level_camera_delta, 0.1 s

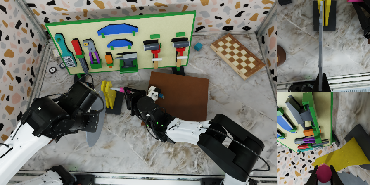R -92 724 360, -58 25 77, -9 92 -37, 21. L -207 647 219, 3 95 31, 99 2 -17, 3. Camera 860, -5 90 44, 100 6 0

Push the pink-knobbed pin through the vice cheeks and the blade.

R500500500500500500479 L502499501502500499497
